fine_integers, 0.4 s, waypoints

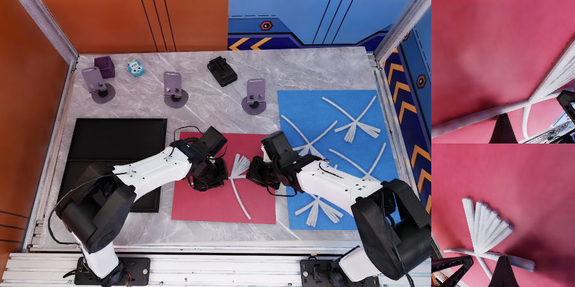R 272 -77 22, 15 49 -86, -25 -82 -51, 0. L 250 11 19, -6 -39 -92, 21 -90 37, 0. Camera 18 4 863, 40 3 -92, 1 -100 -2
27214,-7736,2212,-25760,3898,-1118,0,25041,1090,1893,27300,2805,-1421,0

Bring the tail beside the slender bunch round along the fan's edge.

27100,-7827,2003,-25889,4069,-1075,0,28772,1934,2510,27488,2930,-1395,0
